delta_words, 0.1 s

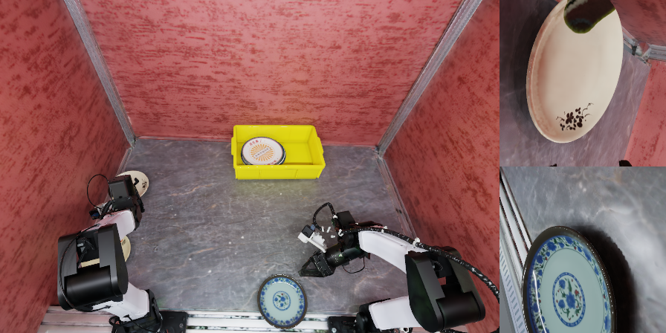R 199 816 257, -76 61 -22, 44 73 53, 27. L -389 789 500, -38 62 69, -30 -79 54, 31. Camera 883, 3 78 63, 100 -4 0

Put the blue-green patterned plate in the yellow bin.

R left 7 down 36 tipaway 2 open 1 L right 0 tipaway 0 close 1
